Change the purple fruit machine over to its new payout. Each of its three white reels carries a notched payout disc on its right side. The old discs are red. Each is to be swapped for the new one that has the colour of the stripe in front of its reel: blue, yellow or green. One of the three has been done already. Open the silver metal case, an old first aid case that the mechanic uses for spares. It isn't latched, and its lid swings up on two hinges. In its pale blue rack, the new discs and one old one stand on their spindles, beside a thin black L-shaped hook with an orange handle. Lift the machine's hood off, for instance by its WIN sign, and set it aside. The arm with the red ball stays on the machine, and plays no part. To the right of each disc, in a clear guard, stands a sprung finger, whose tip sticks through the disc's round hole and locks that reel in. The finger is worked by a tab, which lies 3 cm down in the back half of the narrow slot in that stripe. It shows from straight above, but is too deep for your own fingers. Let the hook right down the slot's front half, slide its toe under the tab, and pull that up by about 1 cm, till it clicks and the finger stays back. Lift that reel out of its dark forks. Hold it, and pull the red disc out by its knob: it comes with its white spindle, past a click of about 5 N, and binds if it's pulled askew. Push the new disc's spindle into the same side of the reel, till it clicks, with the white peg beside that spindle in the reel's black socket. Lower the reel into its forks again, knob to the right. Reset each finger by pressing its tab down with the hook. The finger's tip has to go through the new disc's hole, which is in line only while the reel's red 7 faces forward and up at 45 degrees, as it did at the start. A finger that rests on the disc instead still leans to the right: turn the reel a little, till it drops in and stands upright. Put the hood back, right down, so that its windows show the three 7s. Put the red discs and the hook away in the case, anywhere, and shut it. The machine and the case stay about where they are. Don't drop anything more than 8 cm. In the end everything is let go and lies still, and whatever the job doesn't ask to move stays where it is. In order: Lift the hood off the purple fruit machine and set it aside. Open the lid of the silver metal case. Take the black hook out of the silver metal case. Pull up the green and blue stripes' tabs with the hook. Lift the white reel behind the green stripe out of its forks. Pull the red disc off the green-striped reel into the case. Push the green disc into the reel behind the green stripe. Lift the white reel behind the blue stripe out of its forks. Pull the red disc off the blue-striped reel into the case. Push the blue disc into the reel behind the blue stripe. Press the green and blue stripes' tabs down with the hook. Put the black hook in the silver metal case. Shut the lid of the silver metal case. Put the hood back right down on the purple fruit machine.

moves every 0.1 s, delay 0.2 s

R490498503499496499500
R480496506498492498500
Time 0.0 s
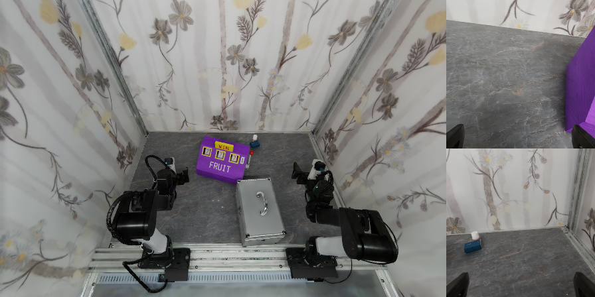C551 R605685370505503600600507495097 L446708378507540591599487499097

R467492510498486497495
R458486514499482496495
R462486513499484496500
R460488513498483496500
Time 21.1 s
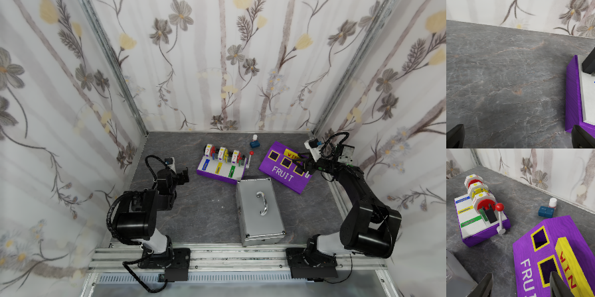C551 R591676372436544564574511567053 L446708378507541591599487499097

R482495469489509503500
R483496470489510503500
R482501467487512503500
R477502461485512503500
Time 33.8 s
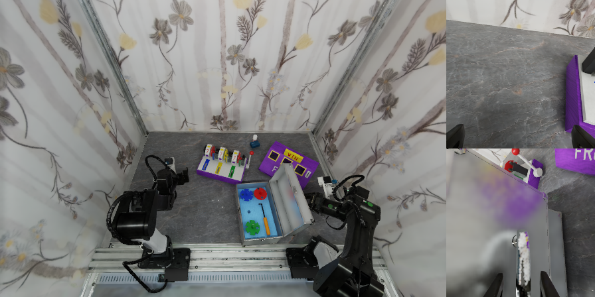C551 R582681325431546557558581505034 L446708378507541591599487499097

R504499504503500498500
R512493506
R519486507
R521473510503500495505
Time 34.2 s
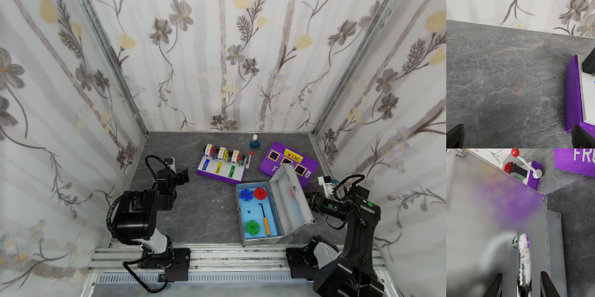C551 R583680325432546557559581505034 L446708378507541591599487499097

R516465510504499493505
R506451511505499487500
R501441512505500483500
R492439512502502480500
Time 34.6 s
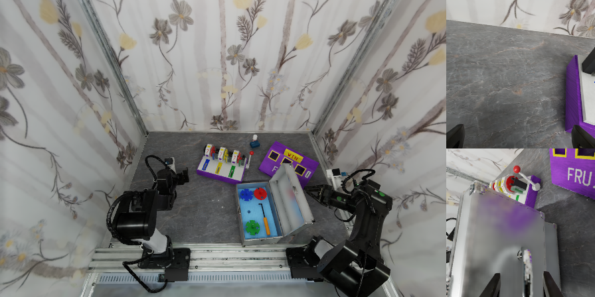C551 R590669331435546560563577508039 L446708378507541591599487499097

R488442511500504478500
R482461505497506478500
R481476502495509478500
R485489501494512480500
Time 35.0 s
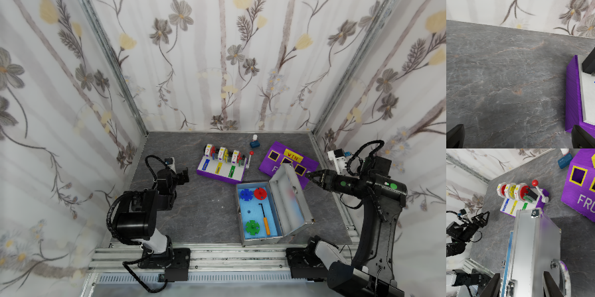C551 R581647332440555558576561520039 L446708378507541591599487499097

R487497501495514480500
R488500501497515480500
R484503500498514480500
R485506501499515481500
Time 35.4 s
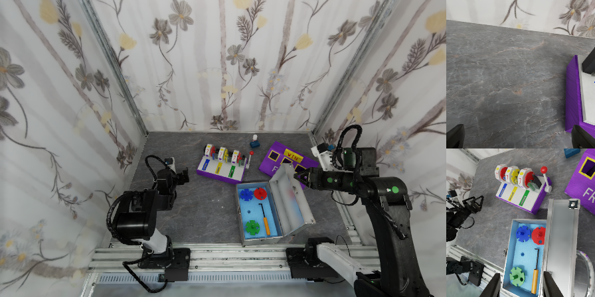C551 R570645327447568551584549521039 L446708378507541591599487499097

R486512502498516482500
R487517501497516482500
R495511505500516486500
R495512503500514488500
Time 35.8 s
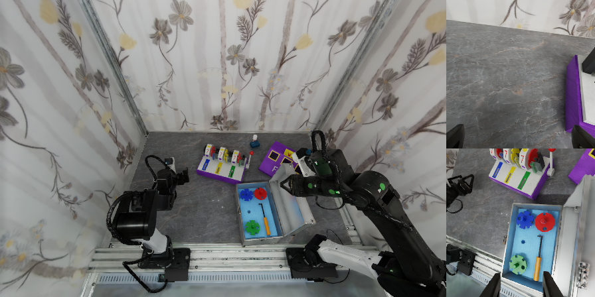C551 R557649320460581543592534521039 L446708378507541591599487499097

R492517500499512488500
R487520494497508487500
R490516498498507490500
R493521499497507490500
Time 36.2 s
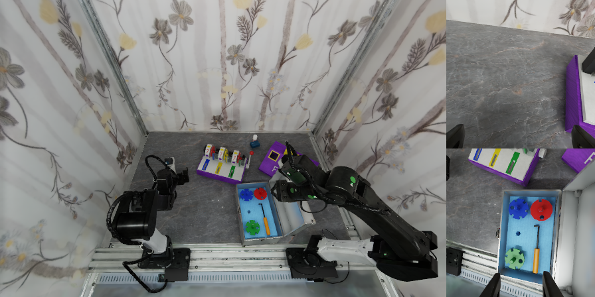C551 R551656317473589537596523516039 L446708378507541591599487499097

R495524497496506490500
R493532493494504488500
R498542494491504486500
R504546494489504487500
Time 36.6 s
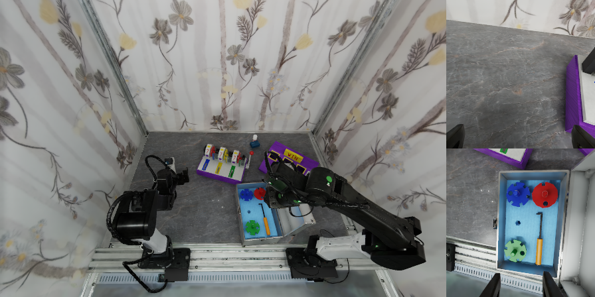C551 R546663313481594530598516512039 L446708378507541591599487499097

R508543495489503490500
R509541496489502492500
R509540499489502493500
R509537501491501494500
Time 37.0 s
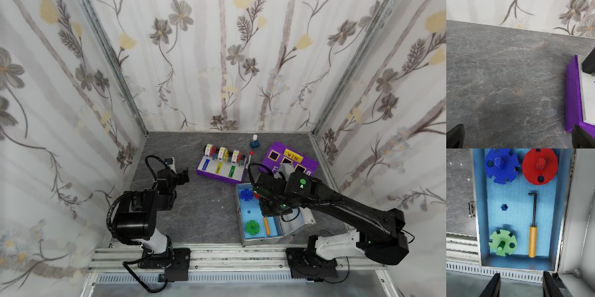C551 R548677309494599515599505509039 L446708378507541591599487499097

R506533503494500496500
R503528505498499497500
R501524506
R501519507501499498500
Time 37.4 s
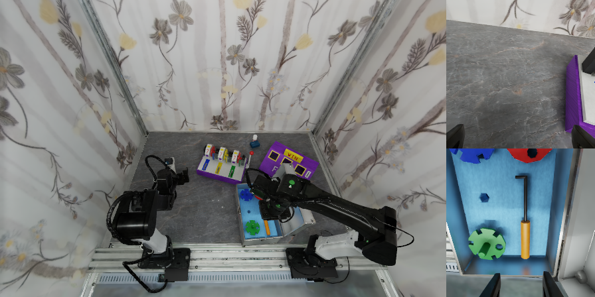C551 R551687307498600503600501507039 L446708378507541591599487499097

R501516508
R502514508503499498500
R503515507503499498500
R504515507503499497500
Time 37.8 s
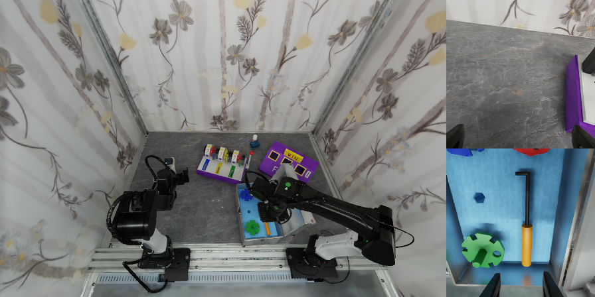C551 R550692307498600502600502507039 L446708378507541591599487499097

R503513507503499498500
R503512508503499498500
R503510507503499498500
R504507507503500497500
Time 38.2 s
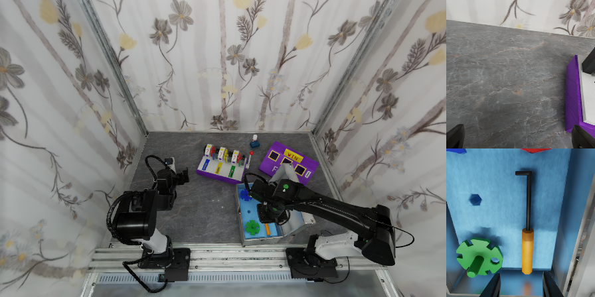C551 R550695307497600502600502508039 L446708378507541591599487499097

R504505507503500497500
R505505507503500497500
R505505507503500497500
R506505506503500497500
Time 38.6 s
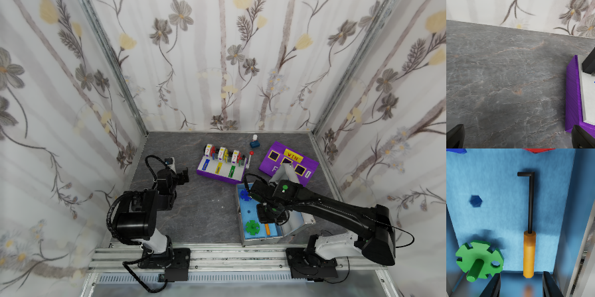C551 R550696307497600502600503508039 L446708378507541591599487499097

R505504506503500497500
R505503505503500497500
R503501505502500498500
R502501503
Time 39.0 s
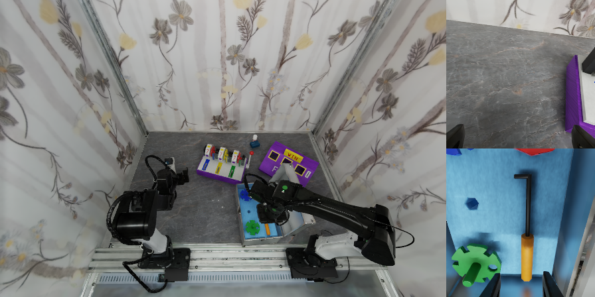C551 R550697308498600503600502508039 L446708378507541591599487499097

hold
hold
hold
hold
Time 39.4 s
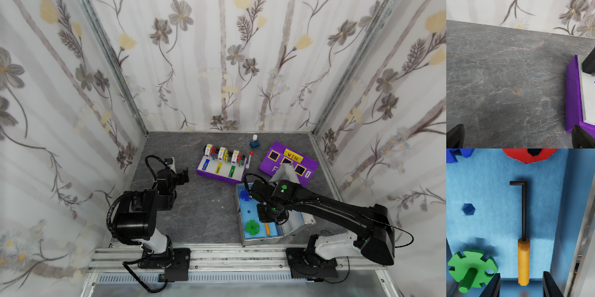C551 R551697309500600504600500508039 L446708378507541591599487499097

R500507500501499500495
R500514501502499500495
R500513501
R499512502
R497510504502500503500
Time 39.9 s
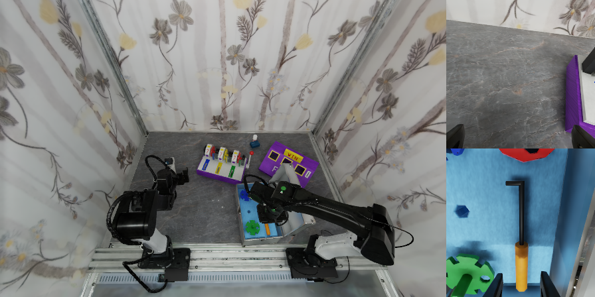C551 R552700309501600505600499508035 L446708378507541591599487499097

R497509503502500502500
R497507502
R496506502502499502500
R497507502
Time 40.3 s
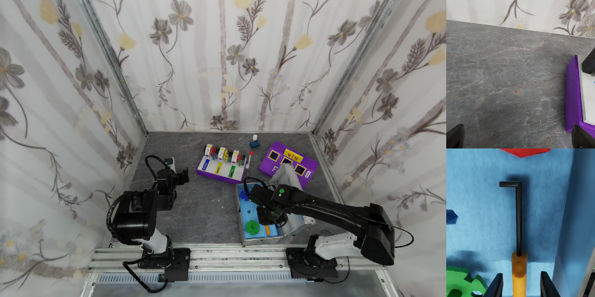C551 R552704309501600506600499508035 L446708378507541591599487499097

R498507501
R498507501
R498507501
R498505500
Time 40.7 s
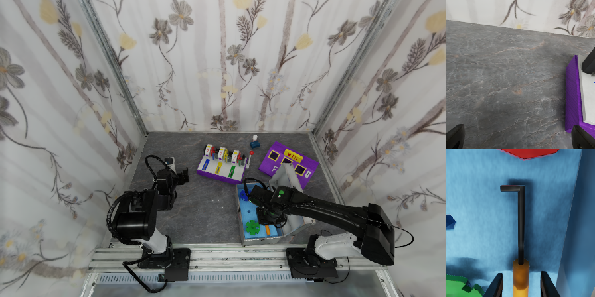C551 R552706310500600506600499509035 L446708378507541591599487499097

R498502500
R498501500
hold
hold
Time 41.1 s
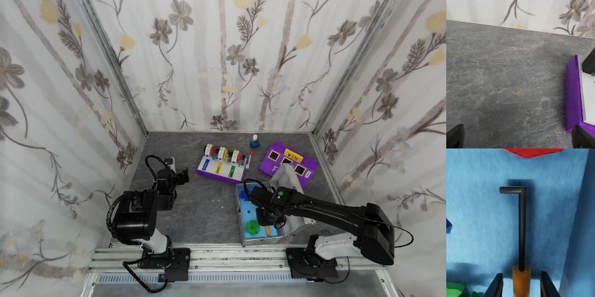C551 R551707310500600507600500509035 L446708378507541591599487499097

hold
R500500500500500500492
R500500500500501500492
R499493500500501500484
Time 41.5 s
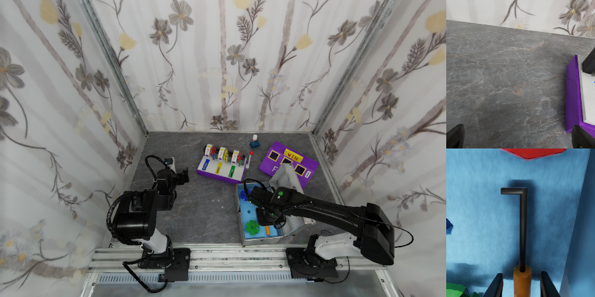C551 R551708310499600507600500509031 L446708378507541591599487499097

R499485500500500500484
R497472504500501501486
R494460508500501501489
R491453510500502502493
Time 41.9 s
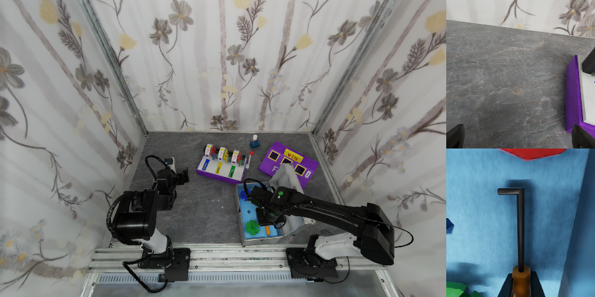C551 R551706310499600507600500509015 L446708378507541591599487499097

R493453510498502501494
R497464506496502500494
R497474501492506504490 L506494491500500498500
R494481496489511509490 L512489482499500496500
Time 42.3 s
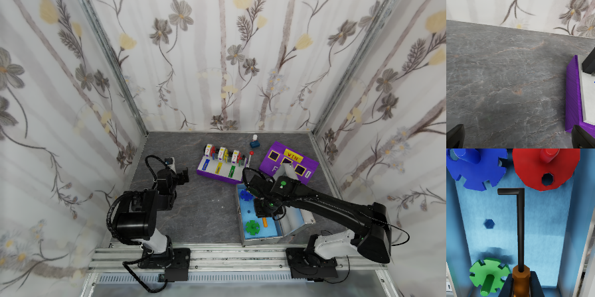C551 R546691315495599510600504506015 L446708378507541591599487499097

R491485495487513512490 L519482471499500495500
R487486496488513514490 L522481466498500493500
R484487497489513514490 L521486464496499493500
R483487498489513514490 L519493463493498492500
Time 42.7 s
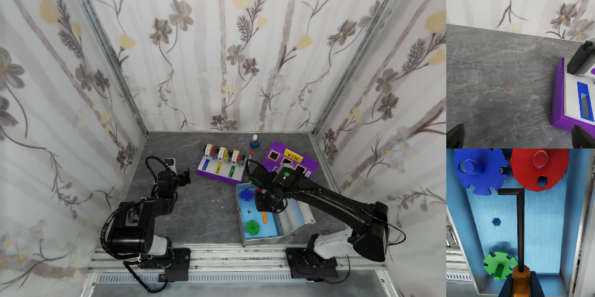C551 R546688316491600503600509497015 L450702373510538592599484496097

R480486501490513515490 L519497462491498492500
R479485504491514516490 L518498461490497493500
R482486503493510513490 L510506470490496495500
R481485504493510514490 L509507471490495496500
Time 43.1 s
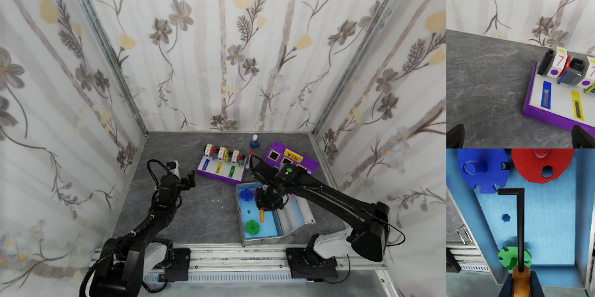C551 R544687316480598495597519482015 L460691361516534593597475492097

R479483506493511514490 L510505471490495495500
R478482509492513515490 L516495466492496494500
R480484507494510513490 L508492476495495495500
R480483508494510514490 L507490478495493496500
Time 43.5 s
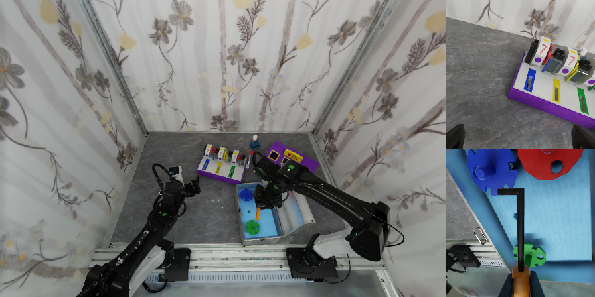C551 R540685317471595491592526471015 L467690352519538590595469493097

R479482509493510515490 L509488477495493496500
R477479512492512516490 L516485472496494495500
R479481510494509513490 L506488480497493496500
R478480511494509514490 L503485481498490495500
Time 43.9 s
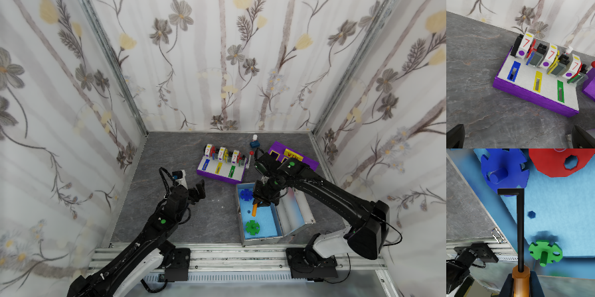C551 R538683320463592489587531462015 L473686345522539589593465493097

R477478512493510515490 L505483481498489495500
R476476516492512516490 L515479475498492495500
R479479513494509514490 L506484484499491496500
R477477514494509514490 L502486486499488497500
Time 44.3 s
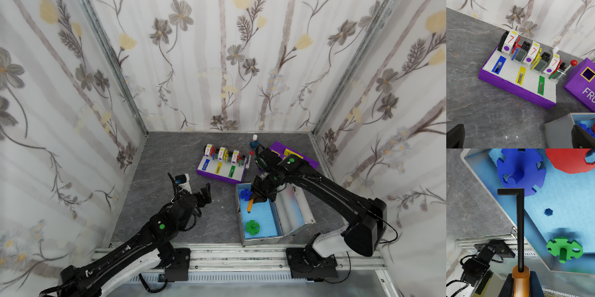C551 R534681323454588488580535451015 L480679337525538589590457493097

R476476515493510515490 L504485485499487496500
R474473520493511516490 L515478480500490495500
R478476515494509514490 L506482487501490496500
R478475516494509514490 L503483489502488496500
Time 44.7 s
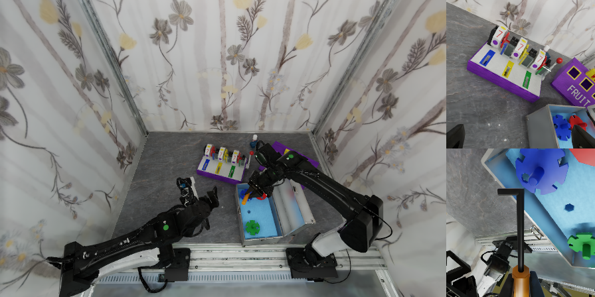C551 R528678328444582488570539440015 L490673329526539588587451496097

R477473517494509515490 L506482488502488496500
R475471521493511516490 L516474484503489494500
R479475517495508514490 L508479490503490495500
R481476514496506513490 L507482493504489497492
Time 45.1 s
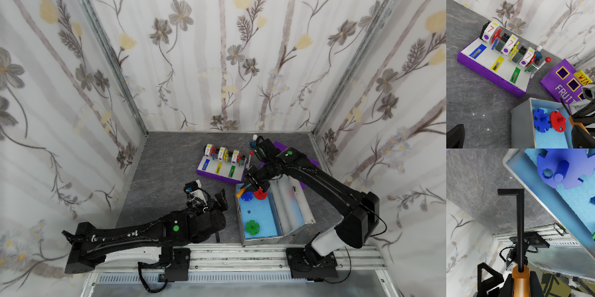C551 R525675332438577489562541433015 L496668324524539589585447500097

R483477512496505512490 L508480493504489496492
R483477512497505512490 L516472491505490495484
R486479510498504511490 L510479493505491497484
R489481507499502509490 L505484499505491499484
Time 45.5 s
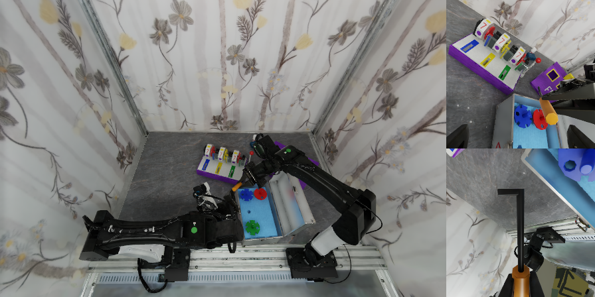C551 R521672336431572491553541426015 L507662320521537590580440506083

R491482505499501508490 L502487504505492500484
R492484504500500507490 L505486506505493500484
R492484504500500507490 L504488506505495501484
R493484503500500506490 L500491508505496502484
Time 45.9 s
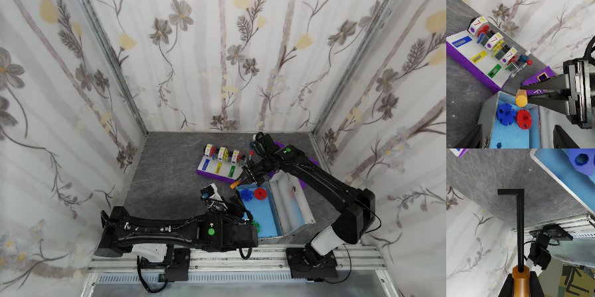C551 R520671337430571492550541424015 L511659319518536591576436510061

R493484503500500506490 L496494510505497503490
R494487503501499505490 L495496512505497503500
R496492501500499504490 L495498513504498504500
R498497500 L495500512504498505500
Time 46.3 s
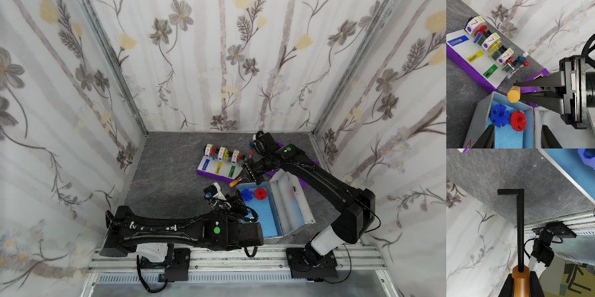C551 R518668338427568492548544424015 L514658320517535592574434512042

L494500511504499505500
L494499508503499505500
L493498505503499505500
L493498503502499504500
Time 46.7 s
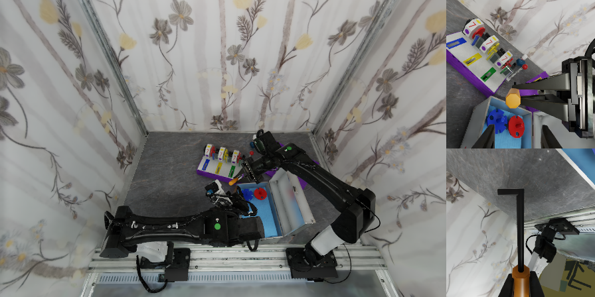C551 R518667338425566491548544424015 L514658323516534593575435511042

L492498503502499504500
L492498503502499505500
L491499503502499505500
L492499502502499504500
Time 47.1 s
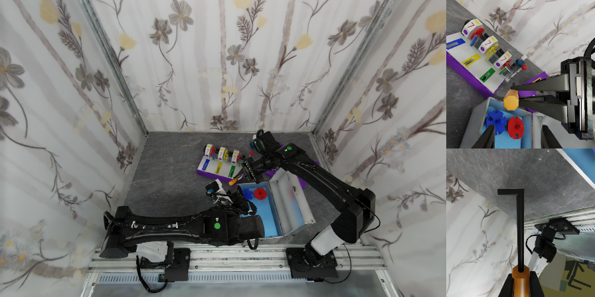C551 R518667338425566491548544424015 L515658323516533593575435511042

L493499502502499503500
L495499501502499503500
L497500501
L498500501
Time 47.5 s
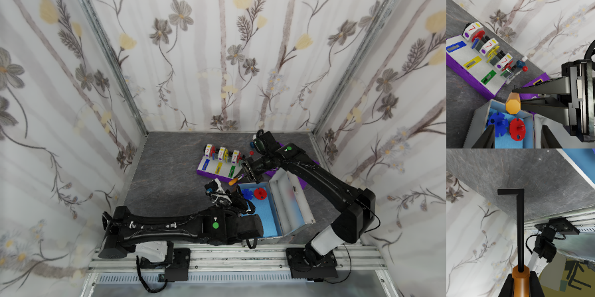C551 R518667338425566491548544424015 L514658324515533593576436510042

hold
hold
hold
L499504505499499501500
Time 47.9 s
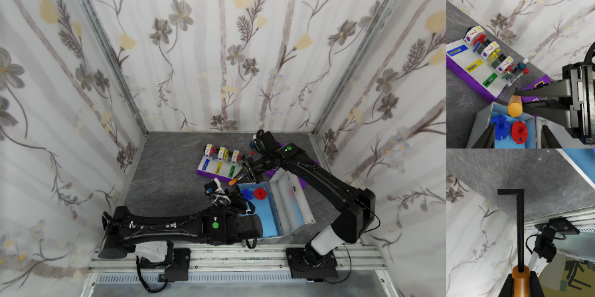C551 R518667338425566491548544424015 L513657324514532594577437510042

L497507511498498501500
L498508514498498501495
L502508513498500500495
L506505506498502498500
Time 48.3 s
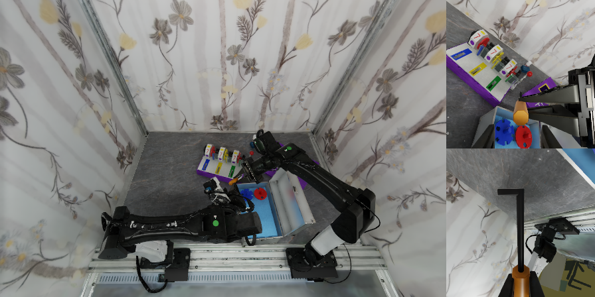C551 R518667338425566491548544424015 L511659327510532594579439512041

L508504505497503497500
L509502505497503496500
L508502506497503496500
L508503506497503496494
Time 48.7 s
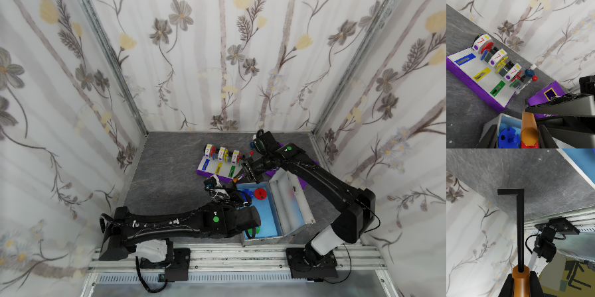C551 R518667338425566491548544424015 L510660331507532594580441514038

L509503505497503496494
L509503506497503496500
L508504503497503497500
L508503501497504497500
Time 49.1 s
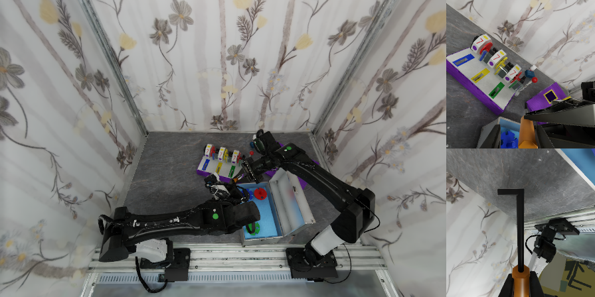C551 R518667338426566492548544424015 L510661333507532594579441514032

L508502499498504497500
L507502498498503497500
L507501498497503496500
L506501498497503496500
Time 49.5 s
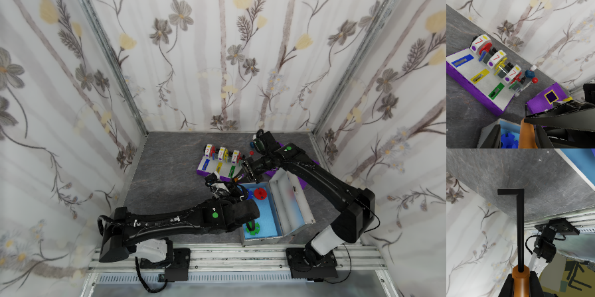C551 R518667338426566492548544424015 L511662334508532594580441514032

L506501498498502496500
L504499499499501497500
L503499499
hold
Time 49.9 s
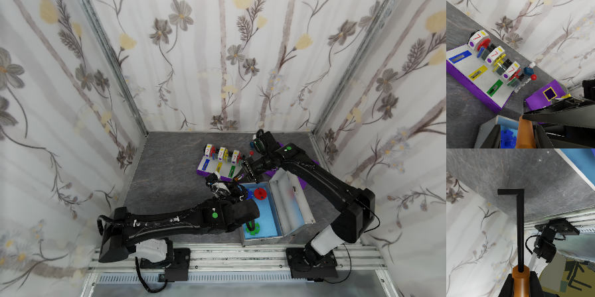C551 R518667338426566492548544424015 L512662333510534594579440513032

hold
hold
L501499500500500499468
L501499500500500499468
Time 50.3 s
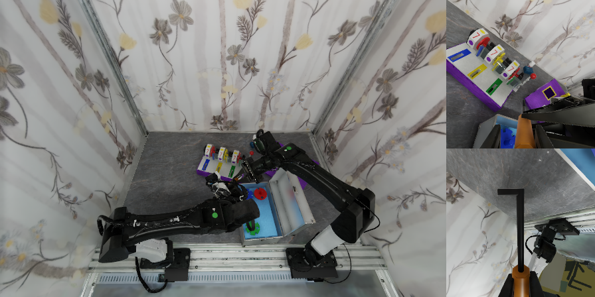C551 R518667338426566492548544424015 L512662333510534593579440513032

L498501500500500502485
L497501500500500502486
L497501500500500502486
L498501500
L498501500
L498501500
L498501500
L498501500
L498501500
hold
L498501500
hold
L498501500
hold
L499501500
L499502500
L499502500
L499502500
